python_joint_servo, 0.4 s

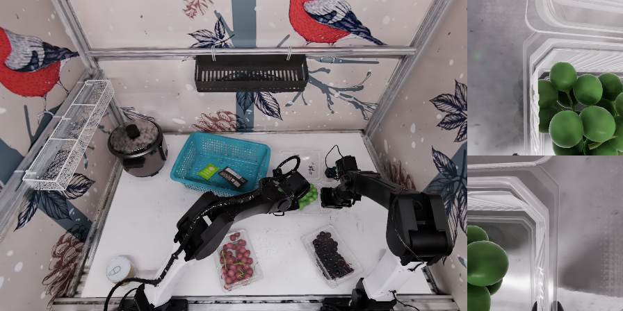R joints -1 101 60 -37 -10 1, 344 -277 30, 20 18 -96, 0 -98 -18, 4. L joints -54 131 102 -33 -10 -56, 344 -126 47, 43 -27 -86, 0 -96 29, 32. Camera -118 61 885, 64 0 -77, -1 -100 -1
right.servo_j([-0.009, 1.761, 1.047, -0.654, -0.175, 0.017])
right.gripper.move(0.004)
left.servo_j([-0.943, 2.285, 1.780, -0.572, -0.177, -0.973])
left.gripper.move(0.032)

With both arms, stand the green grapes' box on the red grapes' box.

right.servo_j([-0.009, 1.761, 1.047, -0.654, -0.173, 0.017])
right.gripper.move(0.001)
left.servo_j([-0.938, 2.289, 1.767, -0.577, -0.170, -0.970])
left.gripper.move(0.017)
